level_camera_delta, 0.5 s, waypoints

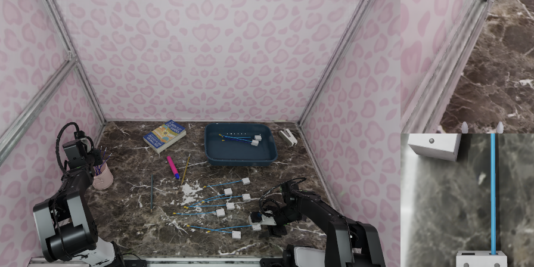R 261 867 277, -53 85 -7, -9 2 100, 54. L -450 742 535, -30 55 78, 94 2 35, 18. Camera 890, 2 75 66, 100 -3 0

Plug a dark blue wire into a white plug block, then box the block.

R499501507502501500501 L497514499497498498501
